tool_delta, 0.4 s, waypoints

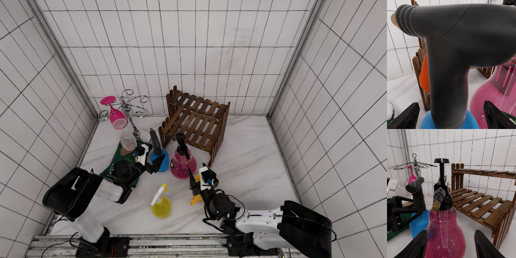R 17 676 364, -38 -10 92, 93 -1 38, 59. L -175 742 487, 61 1 79, 79 -1 -61, 79. Camera 887, 0 76 65, 100 0 0

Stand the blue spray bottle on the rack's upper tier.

R500500500500500500500 L499497517501500500499
